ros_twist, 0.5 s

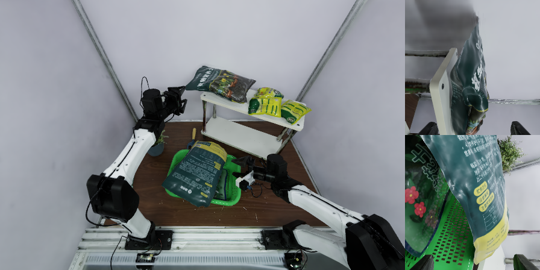R 272 -91 161, 41 86 -32, 46 11 88, 69. L 516 151 413, 85 -52 -3, 4 1 100, 65. Camera -49 62 792, 65 0 -76, 0 -100 -1

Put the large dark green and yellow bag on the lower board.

right_twist: {linear: {x: 0.001, y: 0.000, z: 0.001}, angular: {x: 0.01, y: -0.05, z: 0.03}}
right_gripper: {position: 0.070}
left_twist: {linear: {x: 0.000, y: 0.000, z: 0.000}, angular: {x: 0.00, y: 0.00, z: 0.00}}
left_gripper: {position: 0.065}
